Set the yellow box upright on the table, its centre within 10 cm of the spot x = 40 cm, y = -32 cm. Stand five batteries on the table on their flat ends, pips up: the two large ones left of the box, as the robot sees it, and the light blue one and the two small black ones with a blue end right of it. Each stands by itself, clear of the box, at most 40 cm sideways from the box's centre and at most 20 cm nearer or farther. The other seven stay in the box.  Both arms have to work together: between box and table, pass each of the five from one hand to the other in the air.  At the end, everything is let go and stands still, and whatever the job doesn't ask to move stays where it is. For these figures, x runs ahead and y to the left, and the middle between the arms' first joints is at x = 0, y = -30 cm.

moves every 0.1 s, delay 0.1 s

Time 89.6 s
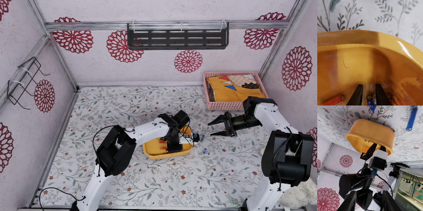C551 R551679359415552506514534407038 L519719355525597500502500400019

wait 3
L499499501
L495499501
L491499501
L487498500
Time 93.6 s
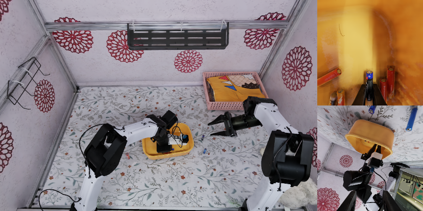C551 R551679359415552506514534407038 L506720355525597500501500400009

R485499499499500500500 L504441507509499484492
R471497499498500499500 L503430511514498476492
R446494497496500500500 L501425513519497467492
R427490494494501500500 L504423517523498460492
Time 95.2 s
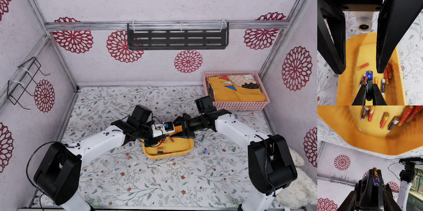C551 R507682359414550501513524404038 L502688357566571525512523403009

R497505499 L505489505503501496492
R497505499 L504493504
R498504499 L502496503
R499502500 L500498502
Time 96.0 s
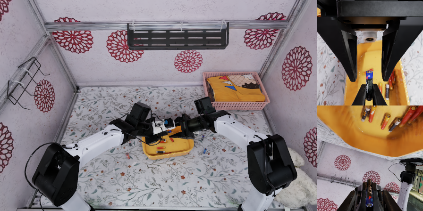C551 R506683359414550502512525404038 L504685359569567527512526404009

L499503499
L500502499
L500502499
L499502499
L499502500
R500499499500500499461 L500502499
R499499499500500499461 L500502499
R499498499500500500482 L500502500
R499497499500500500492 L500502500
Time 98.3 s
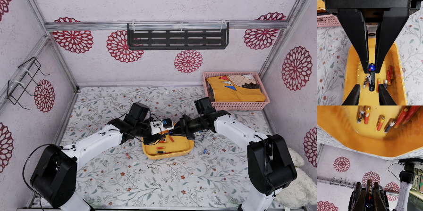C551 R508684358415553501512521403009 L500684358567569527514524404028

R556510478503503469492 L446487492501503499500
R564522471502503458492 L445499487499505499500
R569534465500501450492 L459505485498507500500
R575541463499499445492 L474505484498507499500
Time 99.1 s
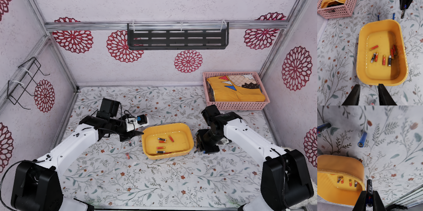C551 R541699343476597502522508403009 L477679359567569529515526405028

R533532488499495478492 L501500491500503498500
R520524495500496487492 L501499492500503498500
R511514500501497492492 L500499494
R507510499500497495492 L501499497
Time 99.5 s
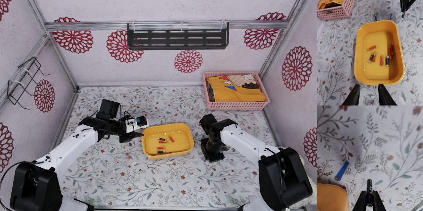C551 R550708339495600501526502403009 L478679357568568527513526404028

R506508497499497495492
R506508495498498496492
R506508494498498496492
R506508494498498496492
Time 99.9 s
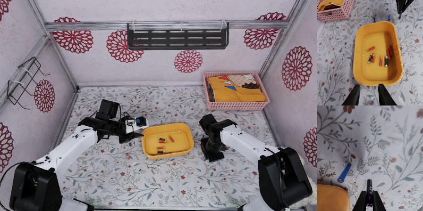C551 R550708339496600502526503403009 L478679357569567526512525404028

R505506495498498496492
R503503497498498497492
R502501498
R502500498
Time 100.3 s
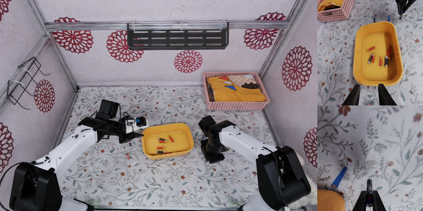C551 R551710338499600500528501404009 L478679357569567527512525404028

R501499498
hold
hold
hold
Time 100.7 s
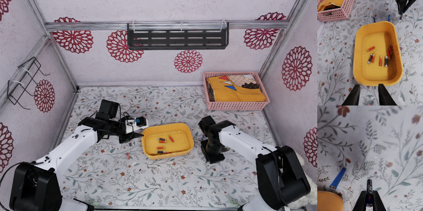C551 R551710338500600500528500404009 L478679357569567527512525404028

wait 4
R499502501
R499506501
R500511500501501501492
R500517500
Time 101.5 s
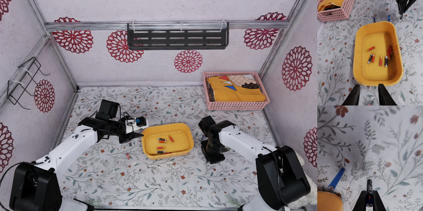C551 R551710337500600499528499404009 L478679357569567527512525404028

R500518500
R499516502
R498512503
R499511503
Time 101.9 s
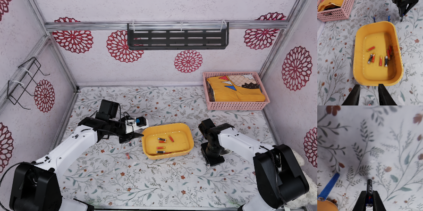C551 R552714336500600499528499404009 L478679357569567527512525404028

R499510502501501501536
R499510502501501501536
R499501502500501501526
R499490501
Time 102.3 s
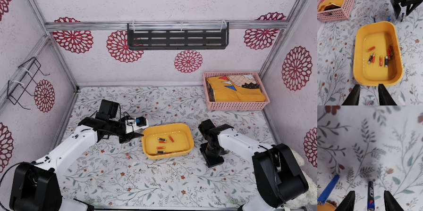C551 R552715337500600499528499404042 L478679357569567527512525404028

R499474501
R499459502
R499453503
R500454499
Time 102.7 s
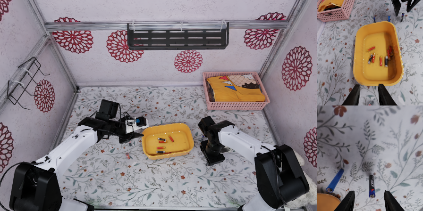C551 R551707339500600500528500404043 L478679357569567527512525404028

R502469495
R503482493
R502490494
R501492498
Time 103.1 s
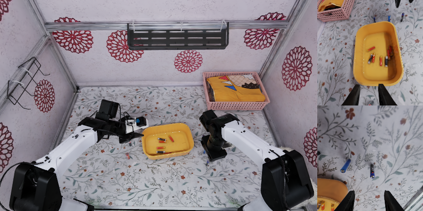C551 R551701337501600498528498404043 L478679357569567527512525404028

R499492501
R499492503503501502500
R499493503503501502500
R499493503503501502500
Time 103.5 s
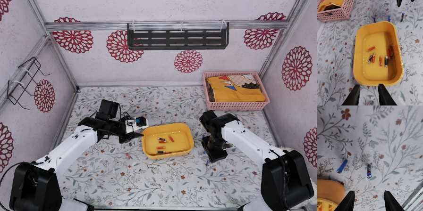C551 R552700337501600497528497404043 L478679357569567527512525404028

R498494503502500502500
R498496503
R499498502
hold
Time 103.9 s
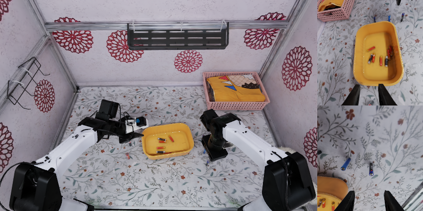C551 R551699337500600500528500404043 L478679357569567527512525404028

hold
hold
hold
hold
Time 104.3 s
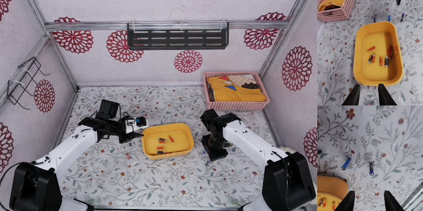C551 R551699337499600499528500404043 L478679357569567527512525404028

hold
hold
hold
hold
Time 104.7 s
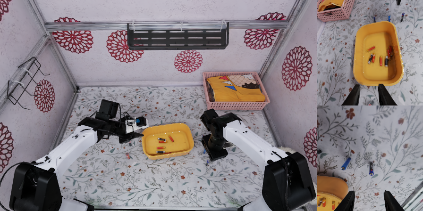C551 R551699337499600499528499404043 L478679357569567527512525404028

hold
hold
hold
hold
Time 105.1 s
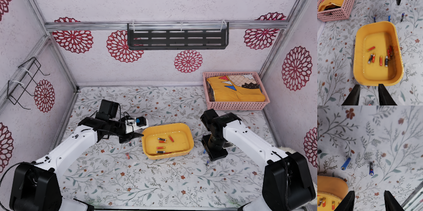C551 R551699337499600499528499404043 L478679357569567527512525404028

hold
hold
hold
hold
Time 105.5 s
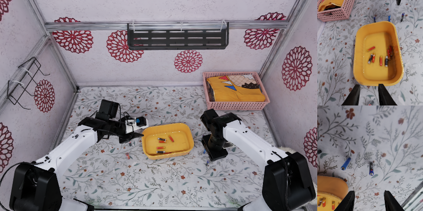C551 R551699337499600499528499404043 L478679357569567527512525404028

done
